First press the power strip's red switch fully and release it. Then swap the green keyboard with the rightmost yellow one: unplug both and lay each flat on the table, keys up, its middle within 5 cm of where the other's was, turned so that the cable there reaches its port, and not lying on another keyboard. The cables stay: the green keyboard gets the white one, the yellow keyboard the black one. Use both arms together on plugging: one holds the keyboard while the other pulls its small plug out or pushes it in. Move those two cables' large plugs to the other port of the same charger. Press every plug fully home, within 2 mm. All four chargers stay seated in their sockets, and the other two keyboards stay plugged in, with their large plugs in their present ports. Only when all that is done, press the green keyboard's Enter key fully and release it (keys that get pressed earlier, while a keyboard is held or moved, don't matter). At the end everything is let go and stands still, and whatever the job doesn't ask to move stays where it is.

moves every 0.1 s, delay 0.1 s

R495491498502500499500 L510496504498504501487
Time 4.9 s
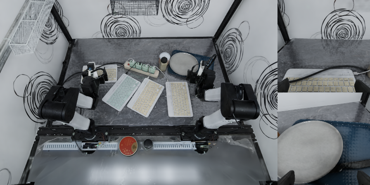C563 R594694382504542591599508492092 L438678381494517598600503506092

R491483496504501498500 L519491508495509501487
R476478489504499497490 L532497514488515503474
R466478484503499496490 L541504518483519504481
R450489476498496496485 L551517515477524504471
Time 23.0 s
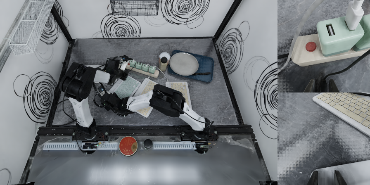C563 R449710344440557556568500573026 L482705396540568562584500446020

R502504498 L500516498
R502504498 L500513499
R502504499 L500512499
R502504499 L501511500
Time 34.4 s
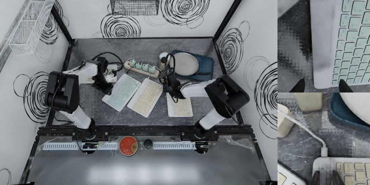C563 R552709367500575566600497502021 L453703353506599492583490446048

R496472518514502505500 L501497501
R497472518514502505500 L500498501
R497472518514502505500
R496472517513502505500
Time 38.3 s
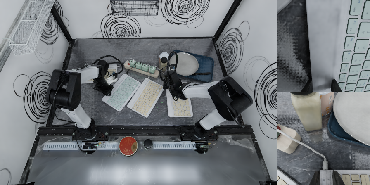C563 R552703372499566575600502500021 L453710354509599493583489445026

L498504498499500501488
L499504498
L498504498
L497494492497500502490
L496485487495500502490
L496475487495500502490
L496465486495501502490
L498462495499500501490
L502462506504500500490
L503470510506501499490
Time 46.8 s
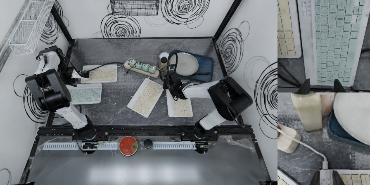C563 R552703372499566575600501500021 L414686359510600502505501400034

L605461511530485460495
L602459515531485460495
L601458515531486460500
L599464511525488461500
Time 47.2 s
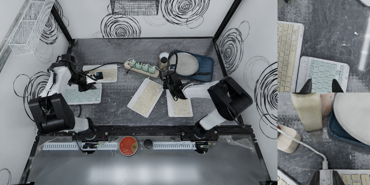C563 R552703372499566575600501500021 L444681352540589522520515403028

L597468507519489462500
L596476502511493465500
L598480497505497466500
L597478492505502469500
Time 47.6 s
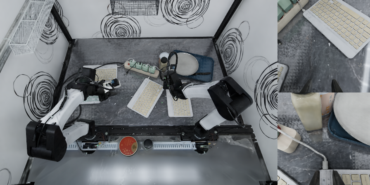C563 R552703372499566575600501500021 L473684343562573528527513405028

L594473490506505471500
L593468489509506473500
L593466487510507473500
L594463486511508472500
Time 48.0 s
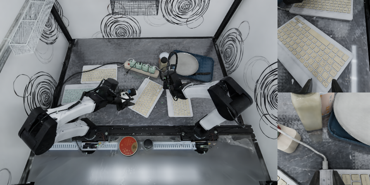C563 R552703372499566575600501500021 L499691330575565514516502401028

L595461487510508471500
L591468493508505476500
L590474497505503480500
L587474506505500483500
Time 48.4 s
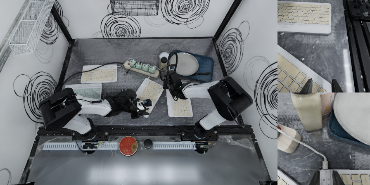C563 R552703372499566575600501500021 L520698319579562502503499400028

L583477510504498485500
L573478511504498487500
L565480510503498488500
L555480508503498488500
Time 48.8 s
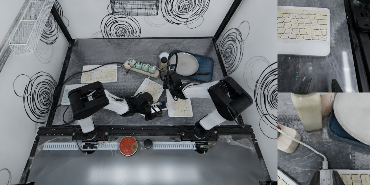C563 R552703372499566575600501500021 L538704318578563501503498400028

L549481506503498488500
L539476505503499487500
L534470505504499486500
L529467505504500486500
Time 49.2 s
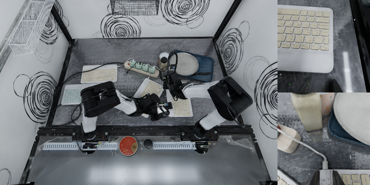C563 R552703372499566575600501500021 L544708319576565502504498400028

L528467504504500486500
L528467504503500486500
L528467504503500486500
L525469503503500487500
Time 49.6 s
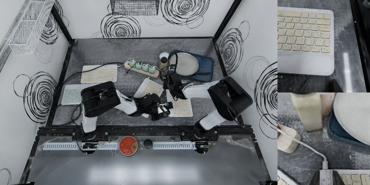C563 R552703372499566575600501500021 L546707319577563502504498400028

L518477502503500490500
L510486502502500493500
L505491502502500496500
L503495502
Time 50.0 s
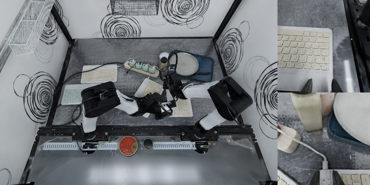C563 R552703372499566575600501500021 L551701320583556503504500400028

L501498501
hold
hold
hold
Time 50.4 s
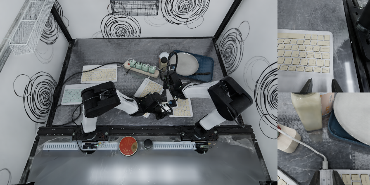C563 R552703372499566575600501500021 L551700320583555504504500400028

R497501507501500502500 L502501501501501498500
R495503513503500503500 L504502502502501495500
R494507515503500503500 L503509501501501496500
R494508515503500503500 L500515499500501499500
R495506514503499502500 L496518497499501502500
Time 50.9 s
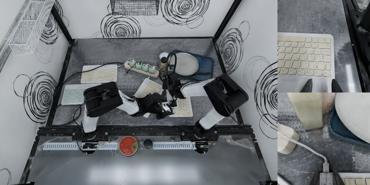C563 R551707373499567574600501500021 L553701320585552504504501400028

R495504514503499502500 L493519496499501503500
R497505511502499501500 L491520496498501505500
R498507509500499501500 L488523495497501507500
R498504506 L488520495498501506500
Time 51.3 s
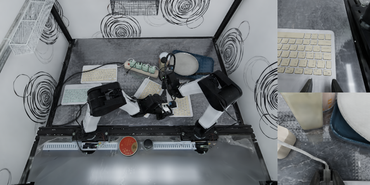C563 R551710376499568574600501500021 L553704320585553504504501400028

R499503503 L489517495498501506500
R499502501 L489515495498501505500
R499502500 L489515495498501505500
R499502500 L489515495498501505500
R499502500 L489515495498501505500
